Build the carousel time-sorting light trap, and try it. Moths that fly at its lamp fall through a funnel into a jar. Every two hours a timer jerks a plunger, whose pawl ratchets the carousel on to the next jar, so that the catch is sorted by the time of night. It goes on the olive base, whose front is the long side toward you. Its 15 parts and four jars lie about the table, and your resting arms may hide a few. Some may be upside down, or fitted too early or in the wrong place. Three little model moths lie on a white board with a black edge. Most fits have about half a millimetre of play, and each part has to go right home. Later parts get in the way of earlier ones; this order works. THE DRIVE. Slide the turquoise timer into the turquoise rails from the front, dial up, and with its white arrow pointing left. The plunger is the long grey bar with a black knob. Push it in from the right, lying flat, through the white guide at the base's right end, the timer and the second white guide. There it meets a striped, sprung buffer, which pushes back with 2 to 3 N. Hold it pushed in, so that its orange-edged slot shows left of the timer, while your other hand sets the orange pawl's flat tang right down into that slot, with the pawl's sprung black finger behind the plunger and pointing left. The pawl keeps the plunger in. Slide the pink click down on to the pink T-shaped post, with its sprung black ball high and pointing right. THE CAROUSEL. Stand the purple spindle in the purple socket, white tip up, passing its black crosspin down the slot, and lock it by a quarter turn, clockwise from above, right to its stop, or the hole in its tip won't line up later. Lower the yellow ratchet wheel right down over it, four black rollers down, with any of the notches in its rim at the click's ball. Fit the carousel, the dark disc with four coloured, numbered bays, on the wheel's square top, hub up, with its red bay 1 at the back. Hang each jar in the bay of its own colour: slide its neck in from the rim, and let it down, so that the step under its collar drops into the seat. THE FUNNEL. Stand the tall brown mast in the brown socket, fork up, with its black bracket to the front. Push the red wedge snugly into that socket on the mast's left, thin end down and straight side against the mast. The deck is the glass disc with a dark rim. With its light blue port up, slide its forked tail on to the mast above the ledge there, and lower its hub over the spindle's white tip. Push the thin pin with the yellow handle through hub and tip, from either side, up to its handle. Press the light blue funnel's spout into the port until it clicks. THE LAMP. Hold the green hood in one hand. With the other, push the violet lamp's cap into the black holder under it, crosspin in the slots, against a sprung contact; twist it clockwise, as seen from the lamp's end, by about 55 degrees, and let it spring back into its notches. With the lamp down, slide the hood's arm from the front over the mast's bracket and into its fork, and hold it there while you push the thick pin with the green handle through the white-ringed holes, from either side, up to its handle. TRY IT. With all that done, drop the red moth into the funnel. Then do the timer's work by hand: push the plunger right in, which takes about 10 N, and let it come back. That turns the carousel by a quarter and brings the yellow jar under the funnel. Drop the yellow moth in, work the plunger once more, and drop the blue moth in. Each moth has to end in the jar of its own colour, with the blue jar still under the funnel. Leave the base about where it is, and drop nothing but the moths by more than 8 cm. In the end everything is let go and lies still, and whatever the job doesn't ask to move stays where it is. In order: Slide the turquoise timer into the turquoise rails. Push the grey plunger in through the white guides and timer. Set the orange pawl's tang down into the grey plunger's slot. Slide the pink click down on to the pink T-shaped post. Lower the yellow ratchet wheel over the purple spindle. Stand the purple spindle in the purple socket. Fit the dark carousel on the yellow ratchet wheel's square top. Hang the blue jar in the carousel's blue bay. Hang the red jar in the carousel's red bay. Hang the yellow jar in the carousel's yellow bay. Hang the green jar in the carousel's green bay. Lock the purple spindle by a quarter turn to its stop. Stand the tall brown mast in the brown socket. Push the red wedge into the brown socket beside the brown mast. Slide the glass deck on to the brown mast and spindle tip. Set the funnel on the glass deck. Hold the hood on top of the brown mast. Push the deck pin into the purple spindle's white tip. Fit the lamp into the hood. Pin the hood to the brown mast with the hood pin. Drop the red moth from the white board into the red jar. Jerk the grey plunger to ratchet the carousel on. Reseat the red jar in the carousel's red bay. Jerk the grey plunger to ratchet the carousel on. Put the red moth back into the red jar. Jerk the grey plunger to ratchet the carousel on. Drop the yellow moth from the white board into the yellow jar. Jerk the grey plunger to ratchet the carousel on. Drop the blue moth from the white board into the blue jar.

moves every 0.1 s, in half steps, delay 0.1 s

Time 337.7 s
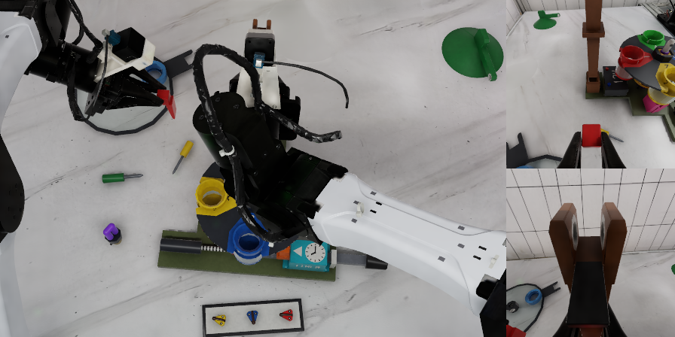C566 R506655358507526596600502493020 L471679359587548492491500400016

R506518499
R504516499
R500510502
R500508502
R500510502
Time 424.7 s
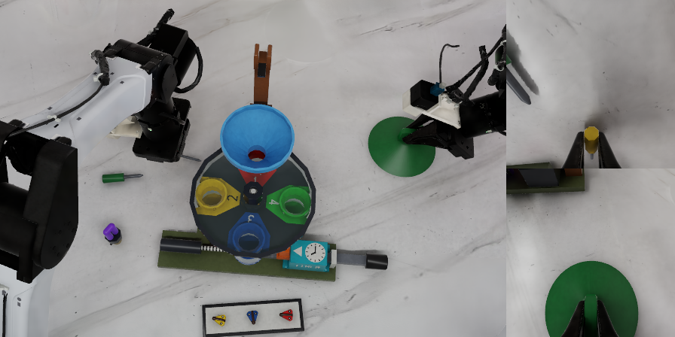C566 R569705355429570509512500599010 L473711353505600500520499598011

R503498504
R503498504
R503498504
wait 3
R500500502502500498522 L502498500500500500530
R500500502502500498522 L502498500500500500530
R500500502502500500517 L502498500500500500523
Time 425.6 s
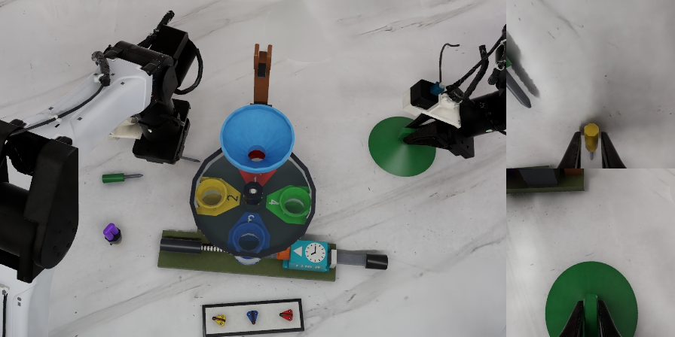C566 R569705356430570509512500599030 L472711353505600501520498598039

hold
hold
hold
hold
hold
R512486496 L498476500
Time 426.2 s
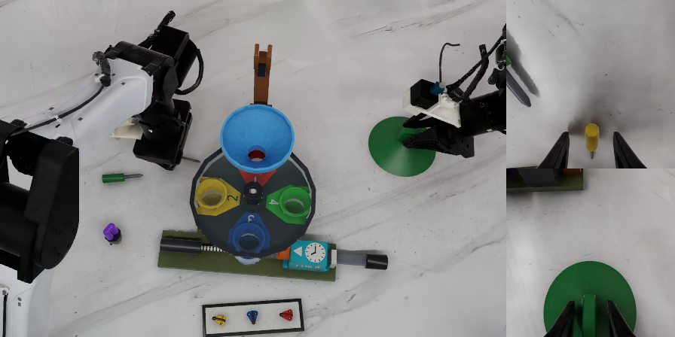C566 R570705356430570509512499599030 L473711353505600501520498598039

R523474495 L498456500
R537452491500508500526 L494438501499514496500
R547436487500516502526 L492428501499526494500
R536430483503530504514 L492444497499542490500
R518426481505542505500 L491458495498550486500
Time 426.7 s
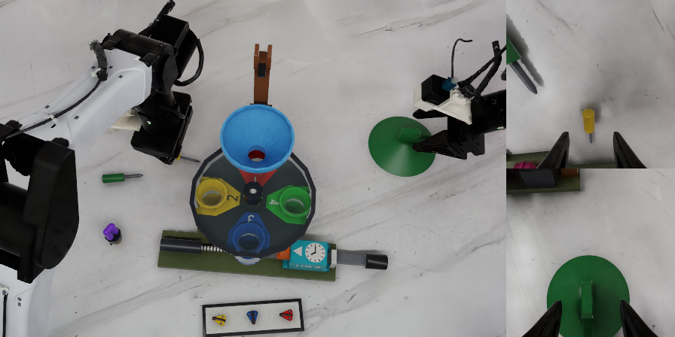C566 R575699356430570514518498598055 L473705353506600499528499596039

R499442482505548507500 L489472493498556484500
R493456495509552509500 L490476497499558482500
R495470507512556510500 L494478501501560482500
R494478513512556510500 L496480503501562480500
R495478519514556510500 L496484503503562479500
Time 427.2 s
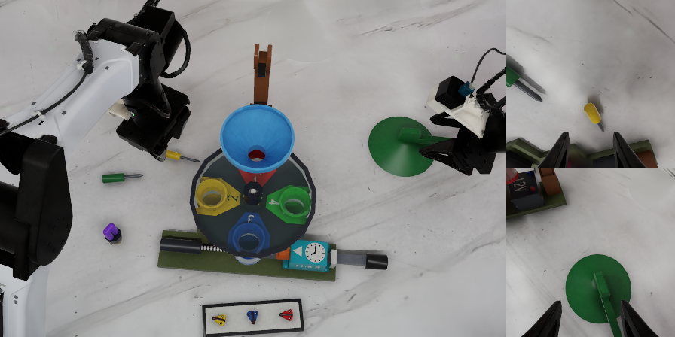C566 R573694349436568535547499588055 L472703353512599495557497582039

R499478522517558508500 L494490501503562477500
R501480522517558506500 L494498499501560478500
R503480524519560505500 L494500499503560477500
R506480527519560505500 L496498501505560477500
R510480525521562505500 L496496501507560477500
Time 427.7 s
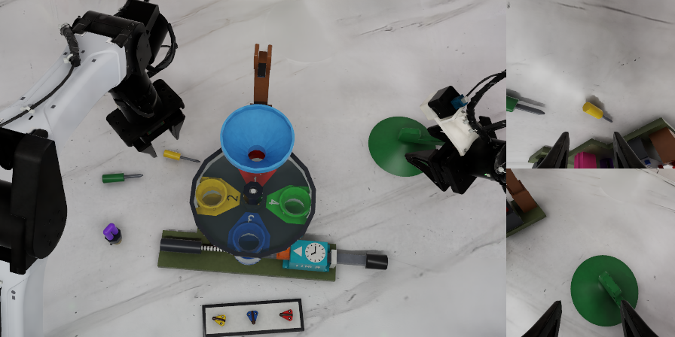C566 R569696347448566555572499569055 L471702352520597491581489558039

R512478525521562505500 L496494503509560475500
R512476525523564505500 L497496505510560472500
R514472524523564507500 L497496505510560472500
R515472522525566507500 L499496504512558472500
R519470520525566507500 L499494504514558472500
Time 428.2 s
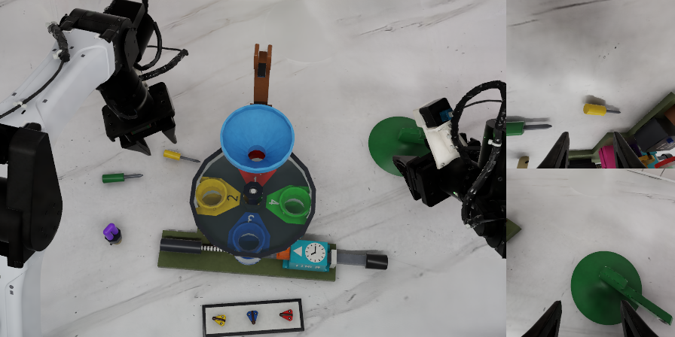C566 R567698346468564570590498543055 L470702352528595487593476528039

R519468520525568507500 L498492502516558469500
R521466517525568507500 L499492504516556469500
R522466515527568508500 L499494504518556469500
R526468512527570508500 L501494504518556469500
R527470508527570508500 L501494504520556467500
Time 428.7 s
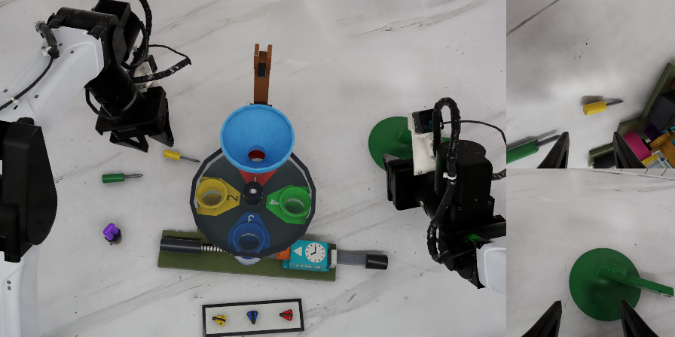C566 R564699346492560580599497512056 L469702351536592484593462495039

R528472510523556507500 L501492504522554467500
R532478510519540505500 L499492506524554466500
R532480510515528504500 L501492506524552466500
R524480511515518504500 L501494504523552464500
R516482510512512502500 L503494504525552464500
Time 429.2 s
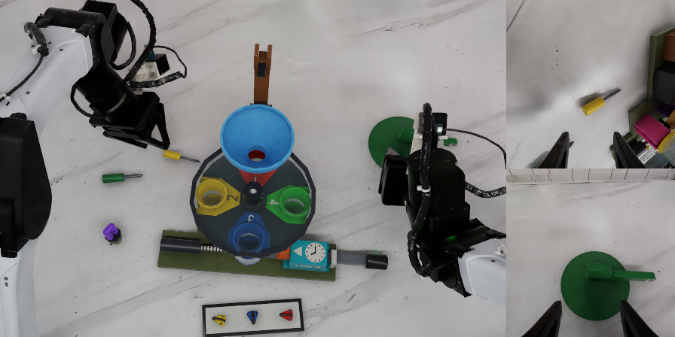C566 R566698346507556583600498492056 L467703351544588481580452463039

R513484508512510502500 L501490506527550464500
R511486507510508501500 L501488506529550464500
R507492505506504501500 L503490506531548463500
R505494503 L503490504531548463500
L503492504533548463500
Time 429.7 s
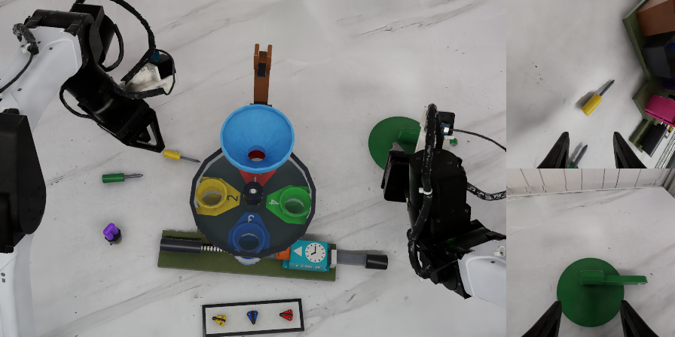C566 R567696348510551585599500488056 L466702351552583480557449436039

L502494502533546463500
L502496502533546461500
L502498500533544461500
L502498502535544461500
L502496502537542462500
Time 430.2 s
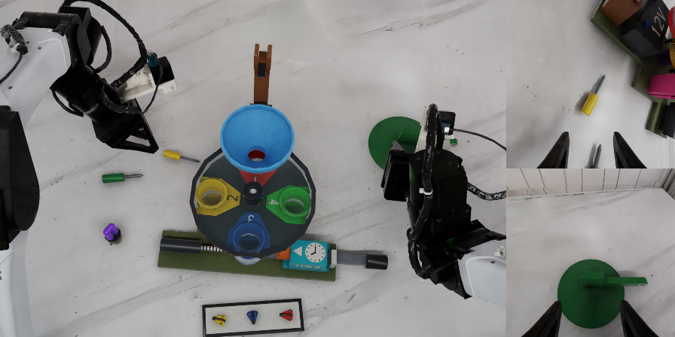C566 R567695348510551585599500488056 L464702351559578480529456415039

L504496501539542462500
L504496501539540462500
L503494504541540462500
L503496506543538462500
L501496506545538461500
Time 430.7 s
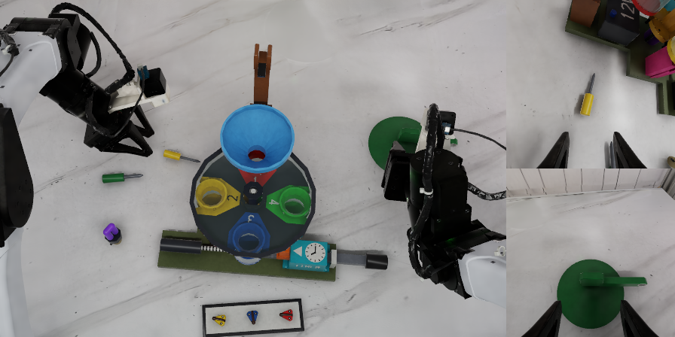C566 R568695348510551585599500488056 L463703351566572480501473404039

L503496506545536461500
L503494506547534461500
L505494505534524469500
L505492505523514477500
L507490507516506482500
